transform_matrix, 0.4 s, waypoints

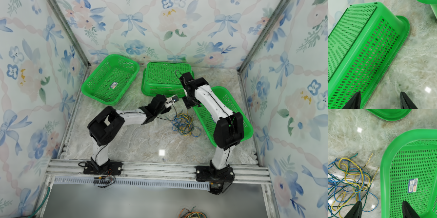R 357 -179 151, 20 -17 -97, 38 -89 23, 50. L 406 -31 99, 75 -41 -52, -66 -52 -55, 51. Camera -125 -18 998, 46 1 -89, 4 -100 2
right matrix: 0.903 0.382 0.195 0.357 0.415 -0.894 -0.168 -0.179 0.110 0.233 -0.966 0.151; gripper: 0.050
left matrix: 0.045 -0.657 0.753 0.406 -0.750 -0.520 -0.409 -0.031 0.660 -0.546 -0.516 0.099; gripper: 0.051

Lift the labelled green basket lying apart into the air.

right matrix: 0.911 0.379 0.165 0.355 0.408 -0.888 -0.213 -0.183 0.066 0.261 -0.963 0.148; gripper: 0.052
left matrix: 0.044 -0.675 0.736 0.400 -0.751 -0.509 -0.422 -0.029 0.659 -0.534 -0.529 0.104; gripper: 0.052
